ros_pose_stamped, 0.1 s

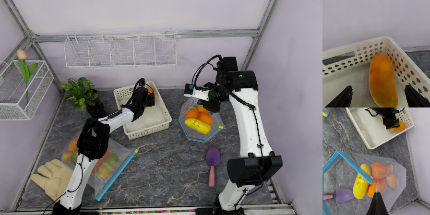R 362 -229 307, 39 37 -84, 92 -23 32, 1. L 620 17 84, 88 -12 -45, -11 -99 5, 75. Camera -121 -60 875, 63 -1 -77, -3 -100 -1
right_pose: {position: {x: 0.3622, y: -0.2295, z: 0.3072}, orientation: {x: -0.732, y: -0.621, z: -0.281, w: 0.017}}
right_gripper: {position: 0.0012}
left_pose: {position: {x: 0.6204, y: 0.0169, z: 0.0842}, orientation: {x: 0.851, y: -0.035, z: 0.522, w: 0.050}}
left_gripper: {position: 0.0754}

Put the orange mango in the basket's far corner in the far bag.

right_pose: {position: {x: 0.3621, y: -0.2291, z: 0.3073}, orientation: {x: -0.732, y: -0.621, z: -0.281, w: 0.017}}
right_gripper: {position: 0.0000}
left_pose: {position: {x: 0.6288, y: 0.0161, z: 0.0715}, orientation: {x: 0.854, y: 0.002, z: 0.515, w: 0.069}}
left_gripper: {position: 0.0755}
